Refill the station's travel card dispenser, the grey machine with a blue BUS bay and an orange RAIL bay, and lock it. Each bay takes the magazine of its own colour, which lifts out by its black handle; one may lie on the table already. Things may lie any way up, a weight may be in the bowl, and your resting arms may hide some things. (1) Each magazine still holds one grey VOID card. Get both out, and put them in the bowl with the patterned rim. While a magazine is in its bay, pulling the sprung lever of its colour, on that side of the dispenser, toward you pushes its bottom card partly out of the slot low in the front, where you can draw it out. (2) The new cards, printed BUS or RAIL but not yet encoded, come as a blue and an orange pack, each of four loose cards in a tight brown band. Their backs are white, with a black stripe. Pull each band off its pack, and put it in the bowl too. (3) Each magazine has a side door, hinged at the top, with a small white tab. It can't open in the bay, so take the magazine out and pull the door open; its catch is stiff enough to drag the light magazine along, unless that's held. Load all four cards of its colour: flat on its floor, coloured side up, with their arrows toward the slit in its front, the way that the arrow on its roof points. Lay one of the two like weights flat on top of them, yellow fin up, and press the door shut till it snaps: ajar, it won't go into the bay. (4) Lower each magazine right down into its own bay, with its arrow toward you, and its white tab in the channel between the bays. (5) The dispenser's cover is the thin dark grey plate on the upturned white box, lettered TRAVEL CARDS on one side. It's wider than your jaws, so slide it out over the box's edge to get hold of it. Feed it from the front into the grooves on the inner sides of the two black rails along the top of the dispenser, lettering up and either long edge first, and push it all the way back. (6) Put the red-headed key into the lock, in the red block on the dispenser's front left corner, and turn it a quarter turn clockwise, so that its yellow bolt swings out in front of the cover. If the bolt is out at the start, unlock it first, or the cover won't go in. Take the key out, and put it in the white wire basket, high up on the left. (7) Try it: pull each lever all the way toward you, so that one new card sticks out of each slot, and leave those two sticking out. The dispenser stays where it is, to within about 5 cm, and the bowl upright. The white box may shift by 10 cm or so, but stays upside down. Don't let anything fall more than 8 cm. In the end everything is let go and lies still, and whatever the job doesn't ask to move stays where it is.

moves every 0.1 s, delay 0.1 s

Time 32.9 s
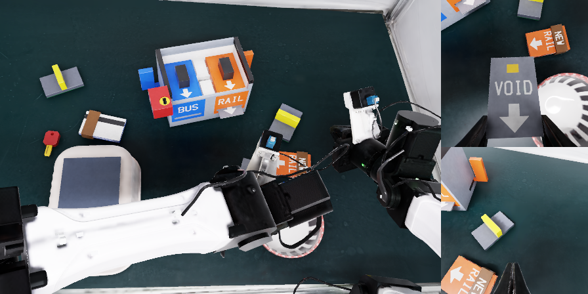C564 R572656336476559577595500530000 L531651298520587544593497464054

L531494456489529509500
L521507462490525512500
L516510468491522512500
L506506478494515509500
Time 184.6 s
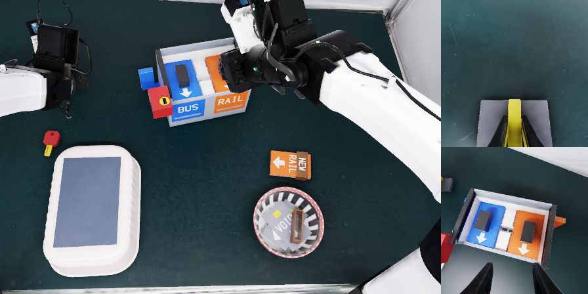C564 R518634355466576555588504548043 L426674374470571563590499544012

L500499500500499500488
hold
hold
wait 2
L499487499
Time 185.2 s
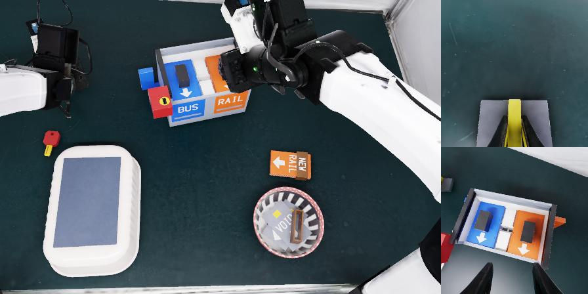C564 R518634355466576555588504548043 L426674374470572563590499544012

L499475499
L501471502501507500490
L503467506502513500490
L505469509503521500490
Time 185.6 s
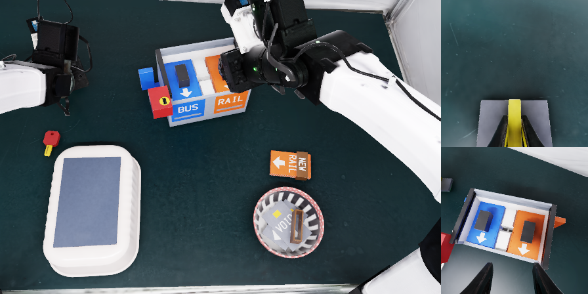C564 R518634355466576555588504548043 L426672374471573562591501541012

L506474512504525499490
L509479514504528499490
L512481515505530499490
L515481515506532499490
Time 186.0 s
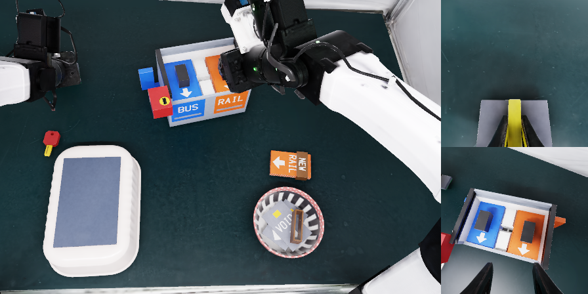C564 R518634355466576555588504548043 L426670376485575564598501521012

L516482516506532499490
L516483517506532498490
L516485518507532498490
L515495514505525498490
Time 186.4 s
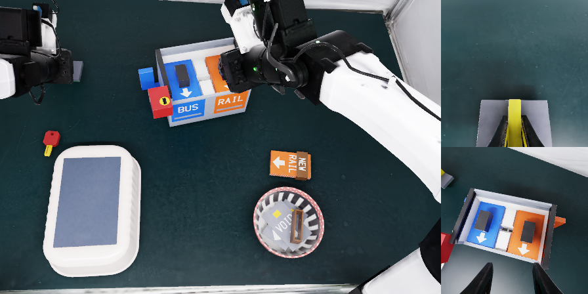C564 R518634355466576555588504548043 L427667380503573568600500495012

L513507507503519499490
L513511503503513498490
L510505504504510498490
L507500505505507498490
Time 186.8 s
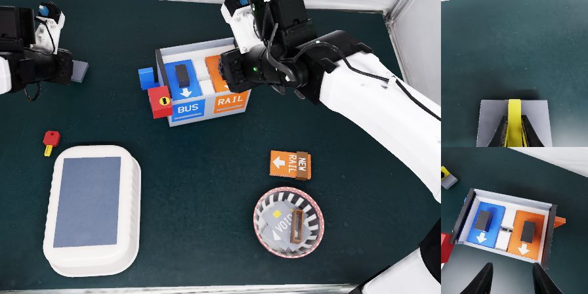C564 R518634355466576555588504548043 L429671381512574566598500482012

L506501504505505498490
L505504503504504498490
L504508502503504498490
L504509500502504498490
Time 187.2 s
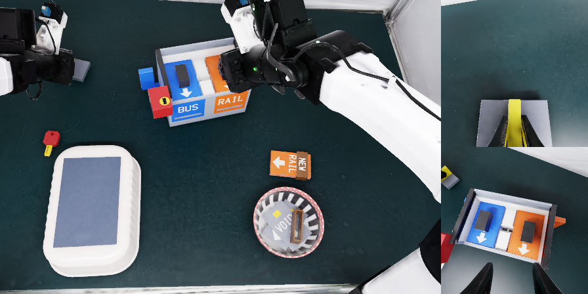C564 R518634355466576555588504548043 L429672382513573567598500481012

L504506499502504498490
L504502499502503498490
L504501499502503498490
L504501499502503497490
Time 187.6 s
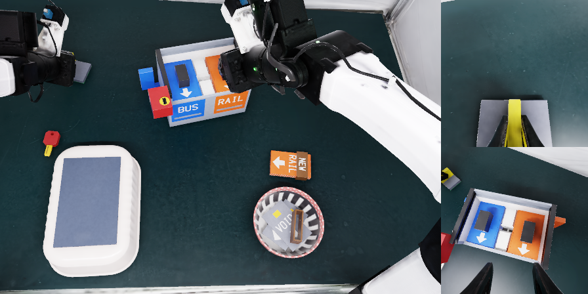C564 R518634355466576555588504548043 L429673382513573567598501481012

L504501499502503497490
L503501499502503498490
L502500499501502499522
L502500499501502499522
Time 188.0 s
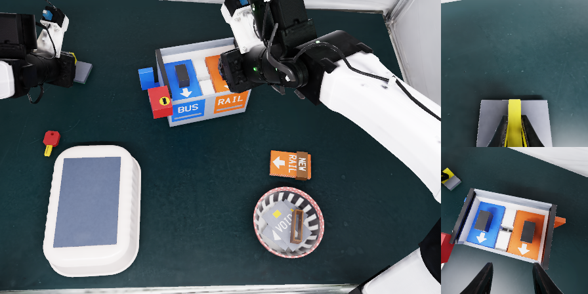C564 R518634355466576555588504548043 L430673382515571568598499479015

L502500499500501500519
L501502497
L500503497
L499503497
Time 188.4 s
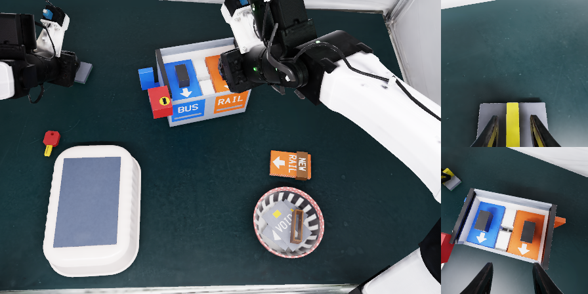C564 R518634355466576555588504548043 L430673383517570569597499477033

L499503497
L500503497
L499503497
L499502497
L499501498
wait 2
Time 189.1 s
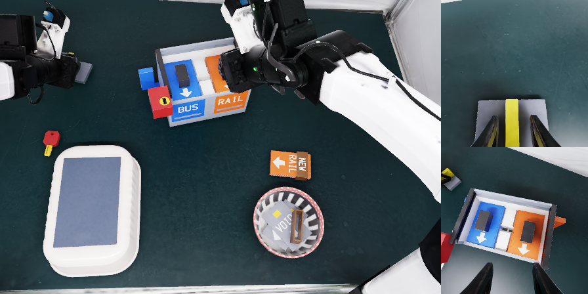C564 R518634355466576555588504548043 L430674382517572568597499478033

hold
L500498501
L500498501
L501498501
L501498501
L500498501
L500498501
L500498501
L501498501
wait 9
R500506509499505498500 L497490492
R500513517498510497500 L495481483
R498520526497514496500 L500471473501502499500
